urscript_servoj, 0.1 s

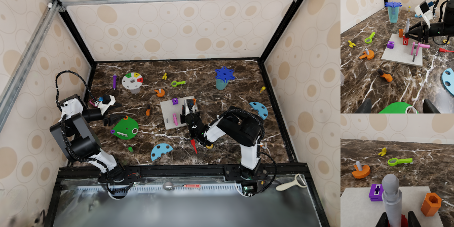R joints 53 113 35 58 40 13, 343 -34 76, 95 19 -26, 19 -98 -1, 26. L joints 32 92 60 -78 66 112, 266 287 179, 35 -85 -39, -92 -38 1, 62. Camera -150 43 923, 47 1 -88, -2 -100 -2
servoj([0.9260, 1.9721, 0.6099, 1.0178, 0.6962, 0.2283]) # right
rq_move(184) # right
servoj([0.5650, 1.6094, 1.0424, -1.3597, 1.1447, 1.9494]) # left
rq_move(85) # left

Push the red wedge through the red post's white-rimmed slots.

servoj([1.0128, 1.8221, 0.5275, 0.9225, 0.7812, 0.2717]) # right
rq_move(88) # left
